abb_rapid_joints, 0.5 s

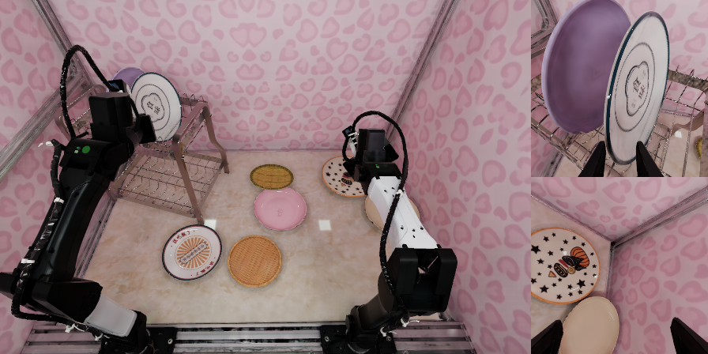R joints -1 89 81 -27 24 -37, 451 -384 272, 74 -42 -53, 8 -73 68, 94. L joints -12 88 110 -45 -23 -9, 437 282 427, 90 21 -39, 23 -97 -1, 30. Camera -130 -52 873, 64 0 -77, -1 -100 -1
T_ROB_R: MoveAbsJ [-1.2,88.5,80.9,-27.3,23.9,-37.4], vmax, fine, tool0;
T_ROB_R: g_MoveTo 94.0;
T_ROB_L: MoveAbsJ [-11.8,88.3,109.6,-45.3,-22.6,-9.3], vmax, fine, tool0;
T_ROB_L: g_MoveTo 29.5;

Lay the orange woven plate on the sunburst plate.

T_ROB_L: MoveAbsJ [-9.8,77.6,103.9,-47.8,-17.0,-6.5], vmax, fine, tool0;
T_ROB_L: g_MoveTo 30.0;
